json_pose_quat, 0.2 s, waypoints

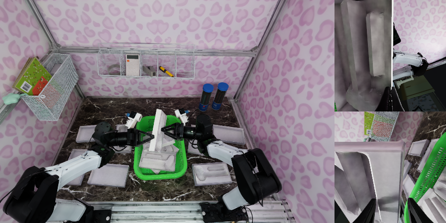R 309 -46 236, 18 98 -7, 35 -13 -93, 44. L 246 10 291, 0 -100 6, -39 5 92, 2. Camera -109 -32 876, 64 -4 -77, -5 -100 1
{"right": {"position": [0.309, -0.046, 0.236], "rotation": [0.655, -0.729, -0.070, -0.188], "gripper": 0.044}, "left": {"position": [0.246, 0.010, 0.291], "rotation": [0.713, 0.672, -0.137, 0.146], "gripper": 0.002}}

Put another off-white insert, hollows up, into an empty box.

{"right": {"position": [0.317, -0.046, 0.247], "rotation": [0.654, -0.725, -0.068, -0.206], "gripper": 0.045}, "left": {"gripper": 0.000}}
